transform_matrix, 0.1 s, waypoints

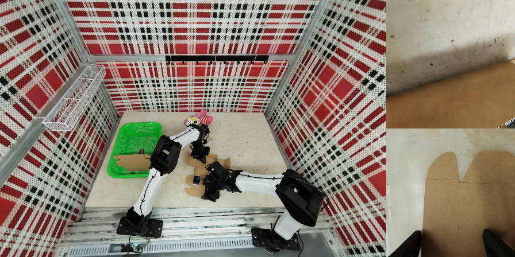R 186 17 16, 3 51 -86, 100 -8 -1, 68. L 359 20 16, -25 -35 -90, -10 -92 38, 0. Camera -119 70 855, 66 3 -75, 7 -100 2
right matrix: 0.072 0.997 0.028 0.186 0.855 -0.076 0.513 0.017 0.514 -0.013 -0.858 0.016; gripper: 0.068
left matrix: 0.963 -0.098 -0.251 0.359 -0.184 -0.919 -0.350 0.020 -0.196 0.383 -0.903 0.016; gripper: 0.000

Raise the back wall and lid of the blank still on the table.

right matrix: 0.181 0.973 -0.142 0.184 0.862 -0.087 0.500 0.010 0.474 -0.213 -0.855 0.016; gripper: 0.062
left matrix: 0.965 -0.096 -0.244 0.359 -0.177 -0.925 -0.337 0.022 -0.193 0.368 -0.910 0.008
